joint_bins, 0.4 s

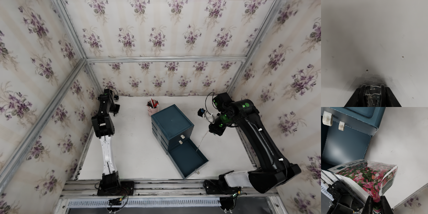R joints 16 80 95 -94 -3 -35, 225 -225 273, 19 12 -98, 78 -62 7, 8. L joints 12 157 146 -65 1 21, 560 425 15, 25 4 -97, -13 -99 -7, 28. Camera -133 49 889, 65 0 -76, -1 -100 0

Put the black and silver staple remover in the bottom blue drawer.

100 151 140 129 129 87 0 128 126 127 128 128 128 41
